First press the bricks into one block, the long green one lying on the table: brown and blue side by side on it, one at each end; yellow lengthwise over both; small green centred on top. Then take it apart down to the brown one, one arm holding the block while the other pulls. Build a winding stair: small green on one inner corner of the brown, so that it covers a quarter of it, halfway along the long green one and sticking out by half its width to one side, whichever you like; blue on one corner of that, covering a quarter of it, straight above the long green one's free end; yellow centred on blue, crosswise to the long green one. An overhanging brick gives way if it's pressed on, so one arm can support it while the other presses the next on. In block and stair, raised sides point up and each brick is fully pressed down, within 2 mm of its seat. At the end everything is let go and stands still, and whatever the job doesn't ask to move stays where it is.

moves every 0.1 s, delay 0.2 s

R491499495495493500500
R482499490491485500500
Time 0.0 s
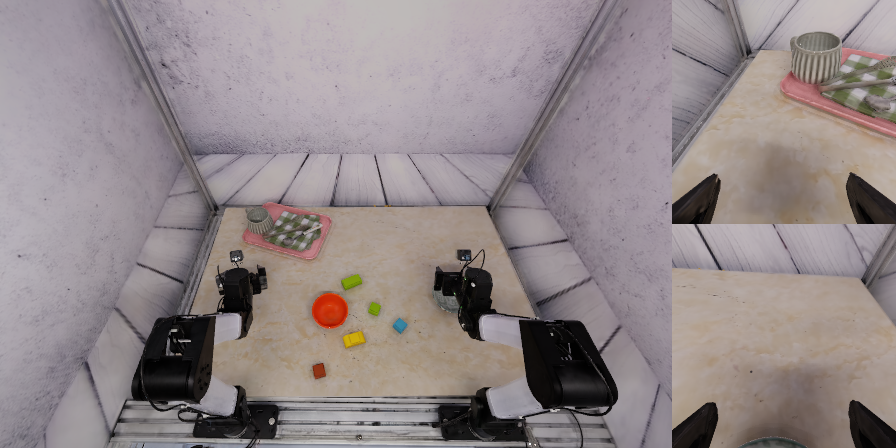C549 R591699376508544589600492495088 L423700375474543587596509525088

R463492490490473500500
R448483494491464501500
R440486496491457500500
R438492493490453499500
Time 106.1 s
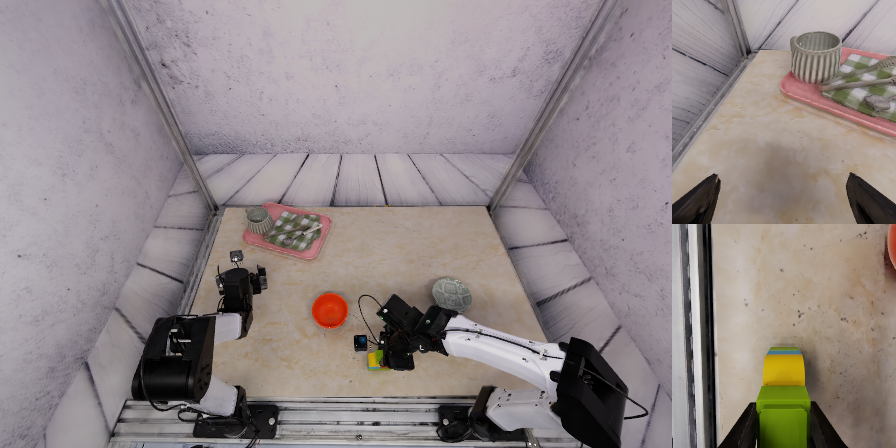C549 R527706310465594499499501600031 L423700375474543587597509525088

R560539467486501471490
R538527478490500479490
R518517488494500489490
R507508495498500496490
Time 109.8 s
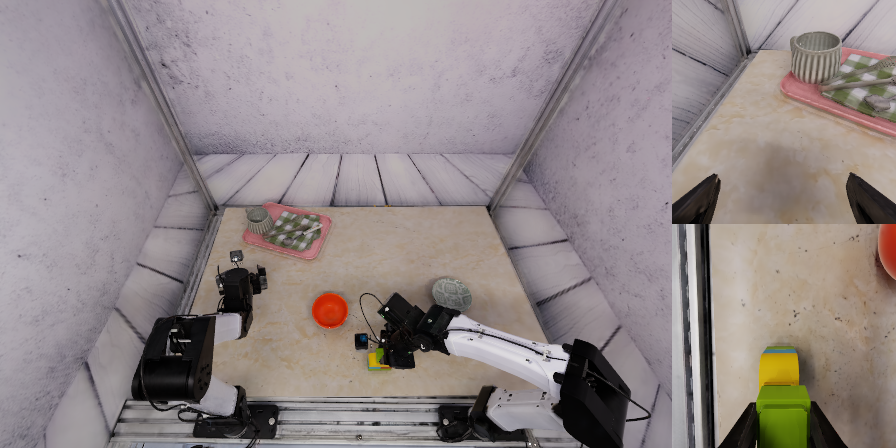C549 R528705311464593500499499600031 L423700375474543587597509525088

R499496498
R499496498
R499496498
R499496498
R499496498
R499498498
hold
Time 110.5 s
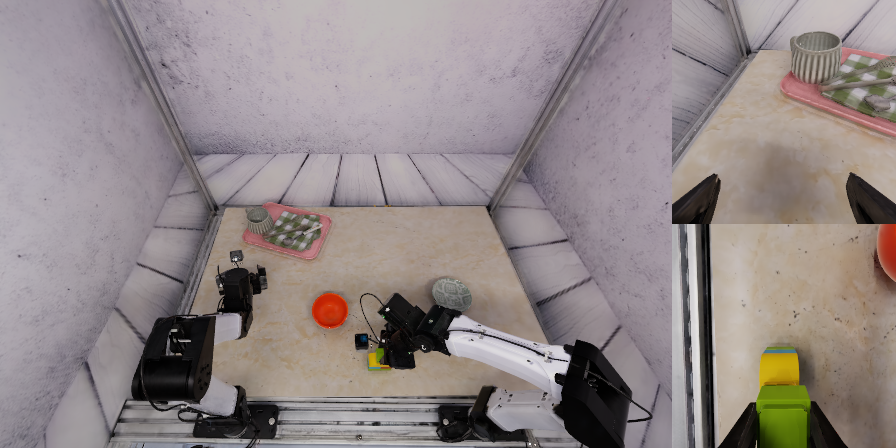C549 R527704311463593501499499600031 L423700375474543587597509525088

hold
hold
hold
hold
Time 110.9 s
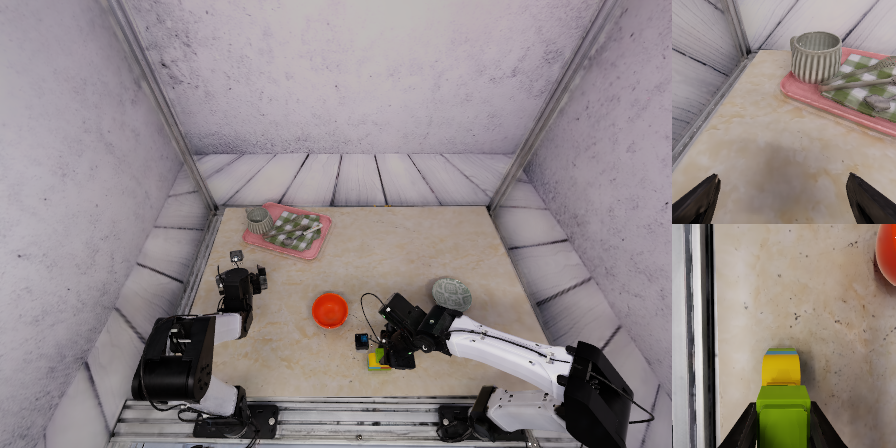C549 R527704310463593500499499600031 L423700375474543587597509525088

R500502500
R500504499
R500504499
R499503500
R498501502
R498501502
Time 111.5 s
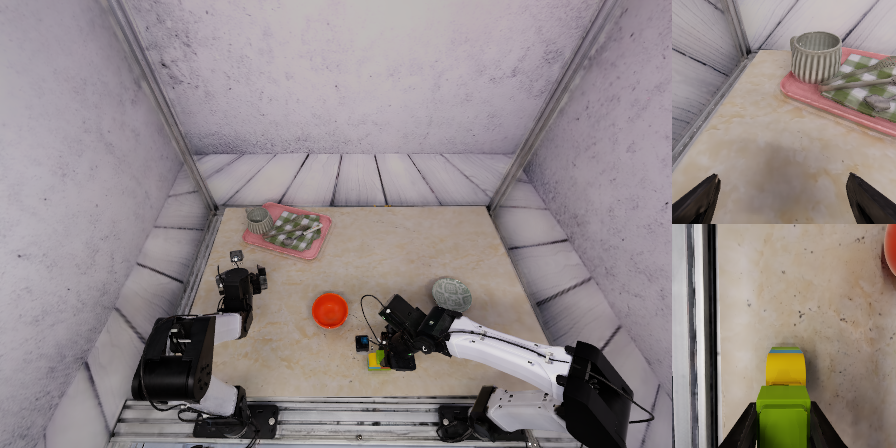C549 R528705309464593499499500600031 L423700375474543587597509525088

R498501502
R498501502
R498502502
R499503502500500499490
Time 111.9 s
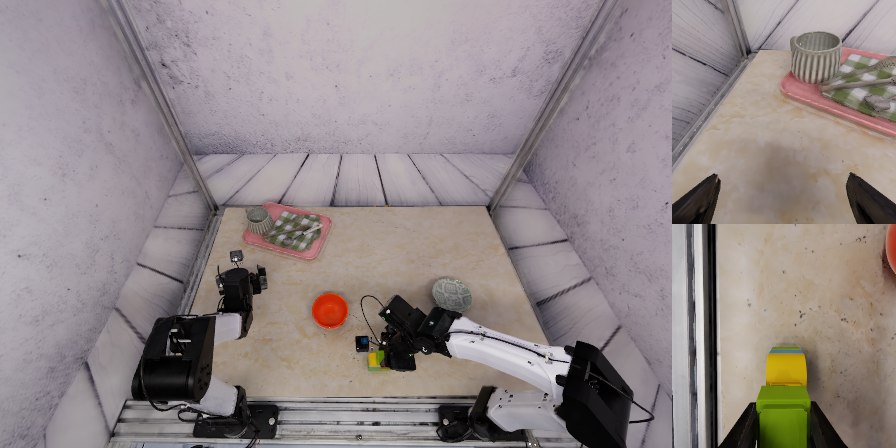C549 R528705310463593500498500600031 L423700375474543587597509525088

R501504500
R502505499
R504506499499500497490
R505506499498501497490
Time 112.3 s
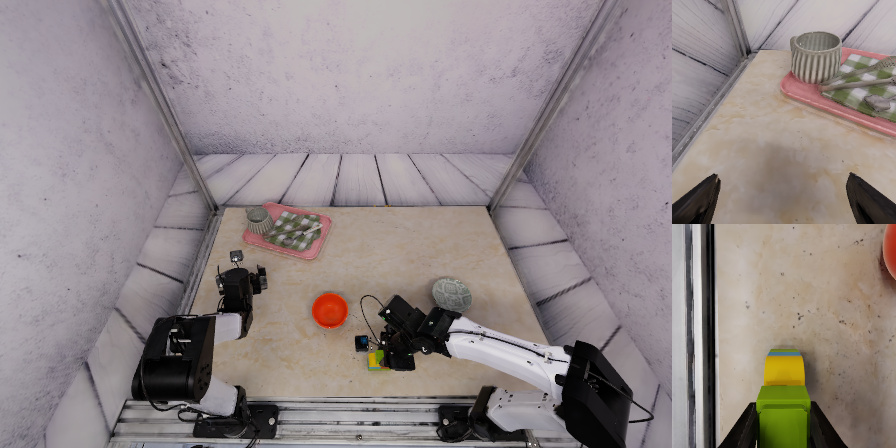C549 R527705310463593500498499600031 L423700375474543587597509525088

R504505499499501497490
R504505499499501497490
R502502500499501498490
R499500502500501500490
R499500502
R499500502
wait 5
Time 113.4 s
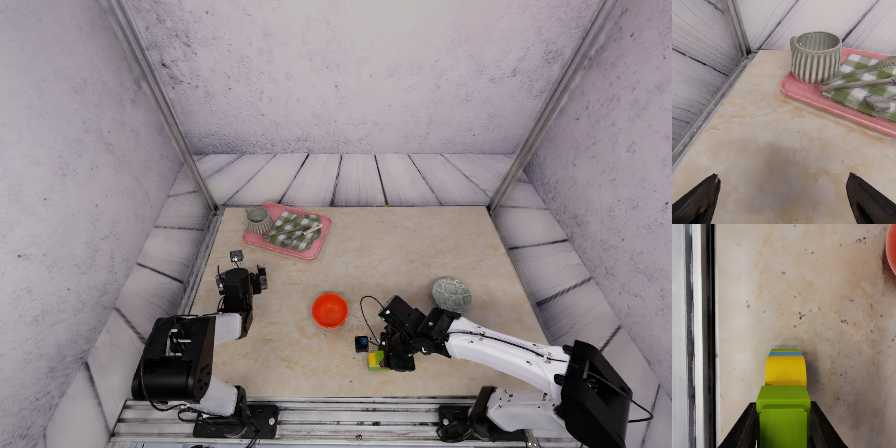C549 R527705310463593500499500600031 L423700375474543587597509525088

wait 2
R501497500499500499490
R503495499
R502489498
R500484497500501499490
R497484498501500500490
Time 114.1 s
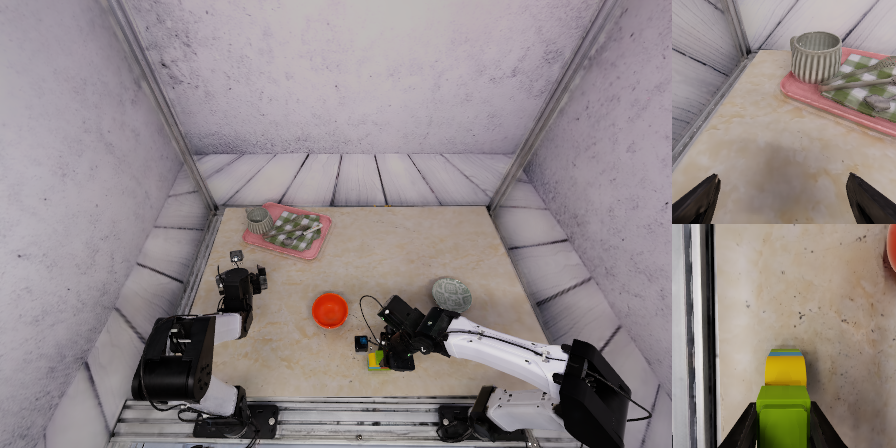C549 R528705309464593499499501600031 L423700375474543587597509525088

R496488497
R500494499501500501490
R502496502
R502498503
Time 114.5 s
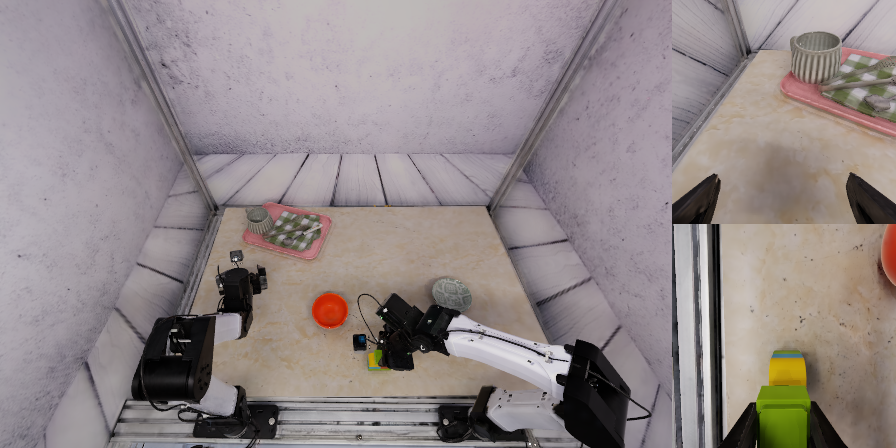C549 R526703309464593499499501600031 L423700375474543587597509525088

R502499502
R502500502
R503502503
R503502502
R504503501
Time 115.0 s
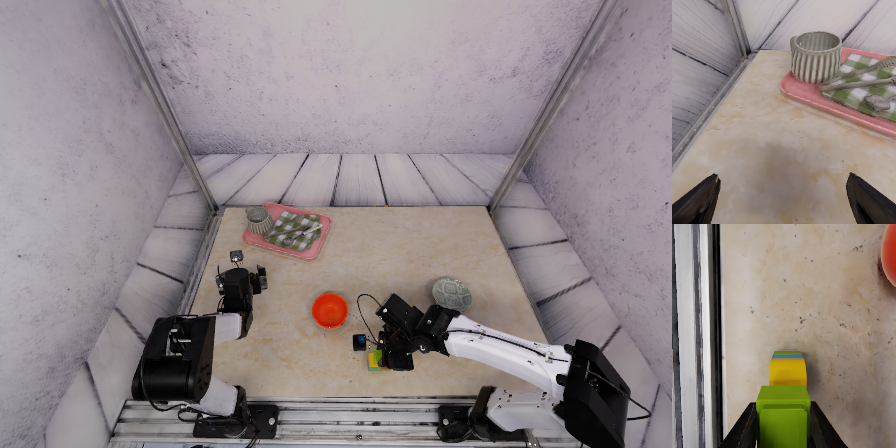C549 R526703309463593499500501600031 L423700375474543587597509525088

R504504499
R504504499
R504503499
R504502499
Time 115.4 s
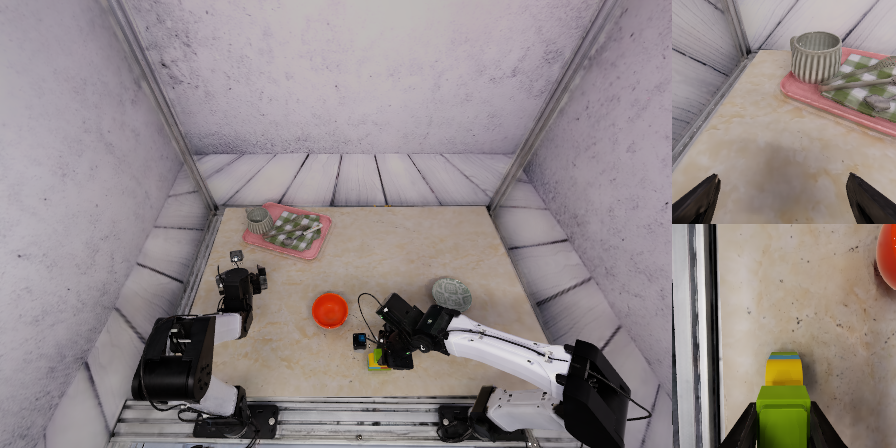C549 R526703310463593500500501600031 L423700375474543587597509525088

R504503499
R504503499
R503501499
hold
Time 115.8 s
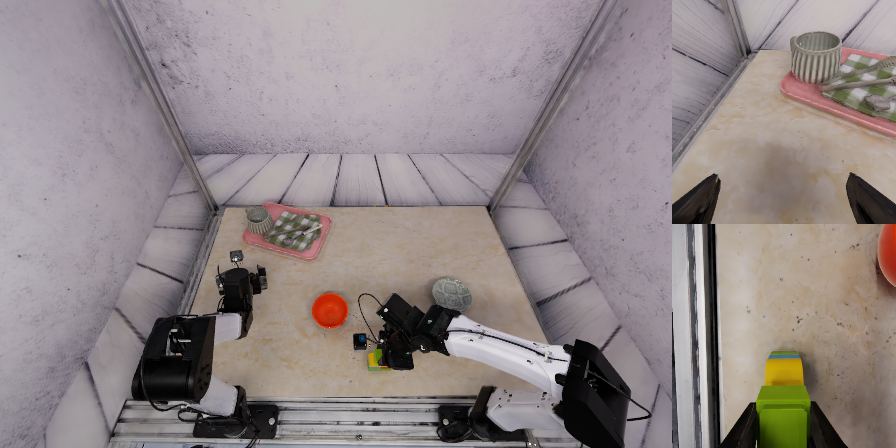C549 R527704310463593499500501600031 L423700375474543587597509525088

hold
hold
hold
hold
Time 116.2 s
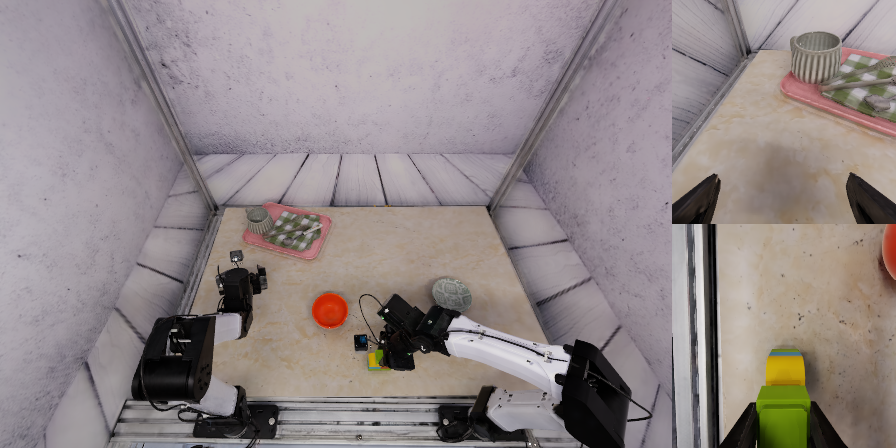C549 R527704310463593500499500600031 L423700375474543587597509525088

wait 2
R500502501
R501504502
R501504502
R500503501
